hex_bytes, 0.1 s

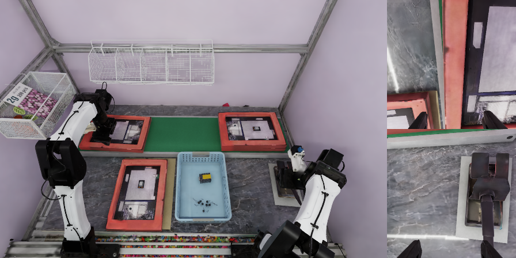R 358 714 339, -8 88 47, 100 9 -1, 56. L -376 744 547, -9 99 8, 5 -7 100, 57. Camera 873, 1 78 63, 100 -1 0

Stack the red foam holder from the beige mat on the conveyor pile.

8AE6E085A83C77C80864D80080080080080080063C
